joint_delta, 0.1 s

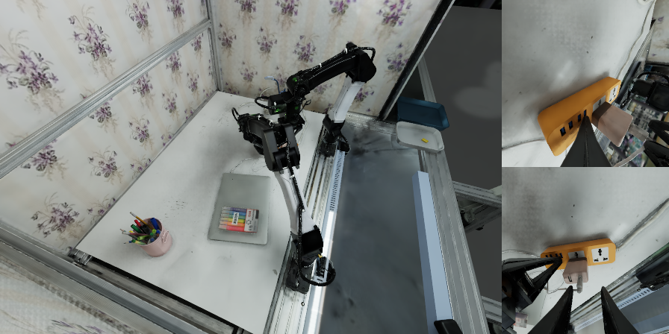R joints 33 84 60 -69 0 86, 185 -171 107, -2 -1 -100, -77 -63 3, 39. L joints -49 143 117 -61 45 -6, 237 -137 43, -49 -50 -71, -48 -53 70, 0. Camera 82 574 770, 23 -59 -77, -93 -36 0

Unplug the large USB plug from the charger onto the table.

R495510470556499495501 L495520500496464501500
